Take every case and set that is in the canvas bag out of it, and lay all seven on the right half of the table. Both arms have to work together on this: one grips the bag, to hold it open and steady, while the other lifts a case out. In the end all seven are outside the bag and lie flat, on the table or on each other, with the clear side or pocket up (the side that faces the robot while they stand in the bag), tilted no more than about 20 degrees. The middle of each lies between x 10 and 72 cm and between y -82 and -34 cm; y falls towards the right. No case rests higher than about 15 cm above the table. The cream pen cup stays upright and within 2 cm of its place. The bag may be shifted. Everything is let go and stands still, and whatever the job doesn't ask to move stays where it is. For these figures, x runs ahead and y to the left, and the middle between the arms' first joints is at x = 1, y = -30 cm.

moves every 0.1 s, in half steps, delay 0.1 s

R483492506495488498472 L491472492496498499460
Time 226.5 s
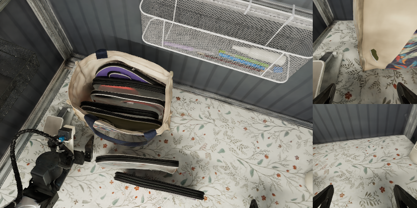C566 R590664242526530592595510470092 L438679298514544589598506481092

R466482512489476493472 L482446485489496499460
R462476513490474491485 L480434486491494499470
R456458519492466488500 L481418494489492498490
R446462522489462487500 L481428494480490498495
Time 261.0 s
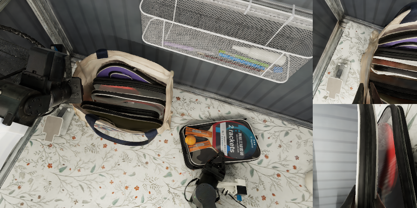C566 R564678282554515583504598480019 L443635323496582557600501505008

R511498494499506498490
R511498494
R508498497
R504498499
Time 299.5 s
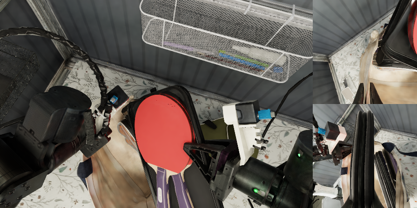C566 R524594272425541552564565542017 L475611293524575561566534433008

R559472493498518518490
R568468494501524516490
R582470493499528517490
R591472494499532517490
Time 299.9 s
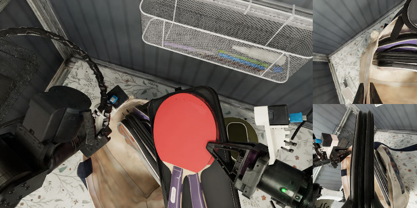C566 R533594272426538556562571533017 L475611293524575561566534433008

R592480498499536517490
R574488494499532515490
R571490493501532515490
R574488494503534516490
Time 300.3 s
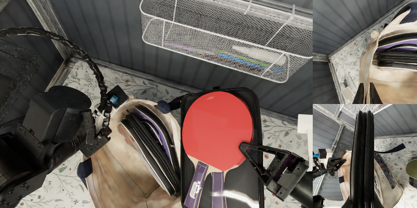C566 R548595272435536567561577518017 L475611293524575561566534433008

R568486494505532513490
R572490494506538513490
R573494496506540513490
R558492495508534510490
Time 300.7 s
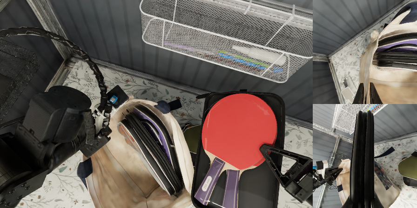C566 R560599272445534576557582505016 L475611293524575561566534433008

R563496500508540510490
R568504502510546511490
R566520501509552514490
R567526505511556513490
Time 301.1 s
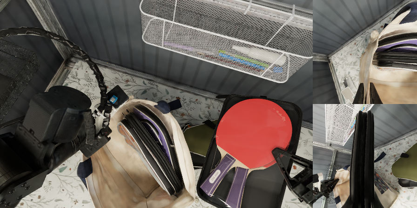C566 R570607271460533585550586490016 L475611293524575561566534433008

R555526513515558512490
R546524516517560511490
R536520519521562512490
R521516525525562511490
